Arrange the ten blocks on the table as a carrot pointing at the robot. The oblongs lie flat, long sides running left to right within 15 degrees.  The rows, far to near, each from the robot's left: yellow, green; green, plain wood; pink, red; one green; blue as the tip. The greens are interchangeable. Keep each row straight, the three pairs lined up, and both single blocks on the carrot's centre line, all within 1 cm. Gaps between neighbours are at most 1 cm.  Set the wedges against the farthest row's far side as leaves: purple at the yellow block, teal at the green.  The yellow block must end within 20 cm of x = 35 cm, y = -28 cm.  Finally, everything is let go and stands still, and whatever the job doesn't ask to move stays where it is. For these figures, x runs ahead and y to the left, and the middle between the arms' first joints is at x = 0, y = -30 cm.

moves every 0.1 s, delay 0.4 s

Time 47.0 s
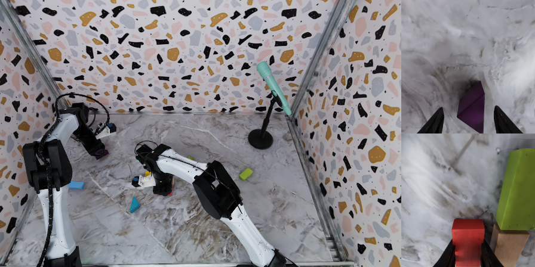C549 R471717357500600501498499600029 L394712403512599510565500424057

R500496500
R499496500
R500496500
R499496500
R500496500
R499496500
R499496501
R499497501
R500497501
R499497501
R499497500500500500514 L500499500500500500464
R499498500500500500506 L501499500500500500464
R499499501 L501499500500500500481
R498498502 L500499500500500500493
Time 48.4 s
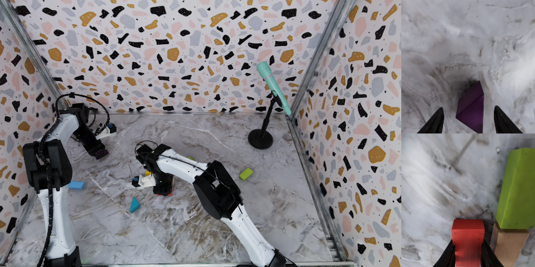C549 R471716357500600501498499600029 L394712403512599510565500424057

R498499502 L501499500500500500493
R498499502 L500499500500500500493
hold
R500487500 L500485500
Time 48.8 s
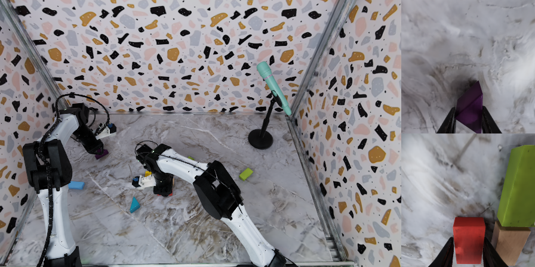C549 R472716357500600500498500600035 L394712403512599510565500424028

R501474500 L501471500
R508466497500504501500 L507461500501502500490
R517464493500507501500 L513457500501505500490
R532473486499513501504 L527466493500509500490
